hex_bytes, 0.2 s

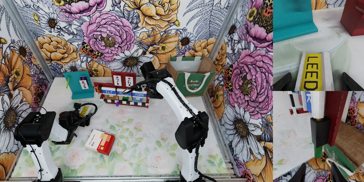R 127 667 563, 27 85 46, 10 -50 86, 42. L -331 872 554, 22 42 88, 97 2 -25, 88. Camera 885, 1 76 65, 100 -1 0

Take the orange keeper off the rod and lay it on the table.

8008008008008008008EE8A57D26C286E8B97E90EB
